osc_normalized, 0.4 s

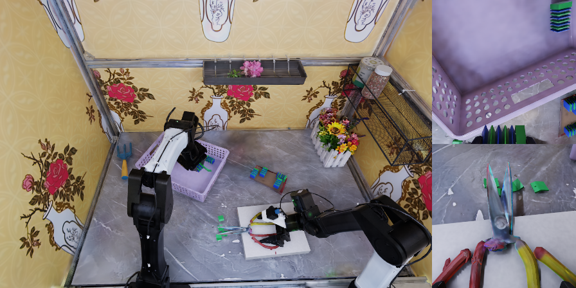R 225 -37 40, -2 87 -49, 100 2 0, 84. L 413 209 160, 16 -21 -97, 71 -65 26, 31. Camera -147 113 910, 67 3 -74, 4 -100 0

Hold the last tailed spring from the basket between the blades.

[0.000, 0.000, 0.000, 0.000, 0.000, 0.000, -0.85, -0.189, -0.014, 0.019, -0.021, -0.332, -0.320, 0.42]
